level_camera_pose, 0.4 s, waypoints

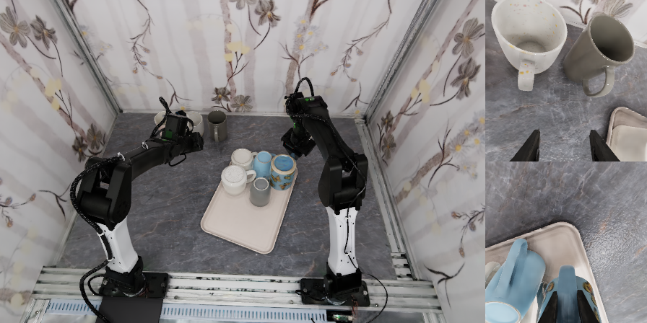R 184 782 561, 0 100 3, 76 1 -65, 18. L -180 806 641, 26 71 65, 94 -34 -1, 46. Camera 921, 0 83 56, 100 0 0
R546695390500600503576501435018 L455702410526571565594466499046

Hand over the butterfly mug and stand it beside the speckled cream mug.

R533665396477592531592531477000 L465688398550564558577437503054
